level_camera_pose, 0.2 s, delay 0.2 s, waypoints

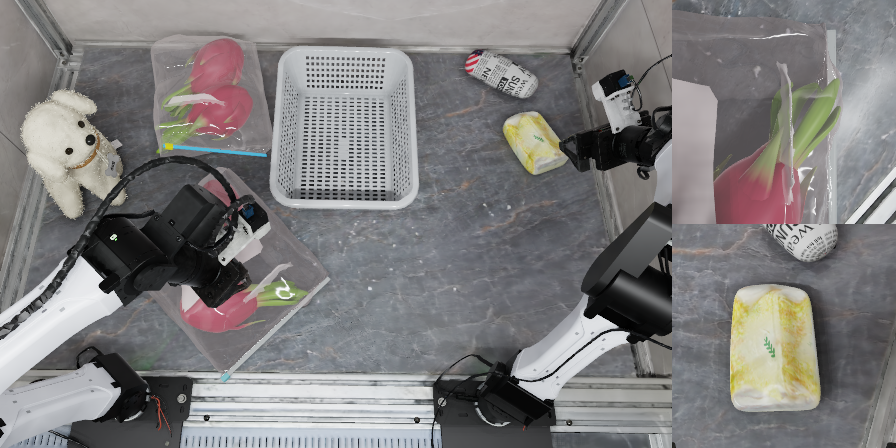R 459 767 485, -22 77 60, 94 0 35, 93. L -148 753 226, 34 93 16, 68 -13 -72, 38. Camera 909, 1 92 38, 100 -1 0
R615692371478577560594500535093 L463688307534593516568487428038

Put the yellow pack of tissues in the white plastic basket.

R607702379495578562590477536093
